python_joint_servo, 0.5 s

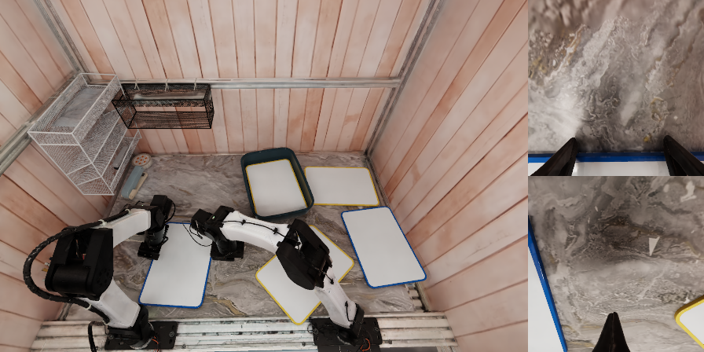R joints 59 124 102 -68 0 62, 214 51 51, -1 -1 -100, -5 -100 1, 0. L joints -5 97 52 -45 -20 -90, 275 342 14, 3 35 -94, 100 -8 0, 80. Camera -114 -60 881, 64 -1 -77, -2 -100 0
right.servo_j([1.036, 2.173, 1.776, -1.189, 0.007, 1.081])
right.gripper.move(0.000)
left.servo_j([-0.086, 1.691, 0.915, -0.781, -0.356, -1.574])
left.gripper.move(0.080)

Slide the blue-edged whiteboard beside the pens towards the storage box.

left.servo_j([-0.242, 1.666, 0.922, -0.865, -0.255, -1.761])
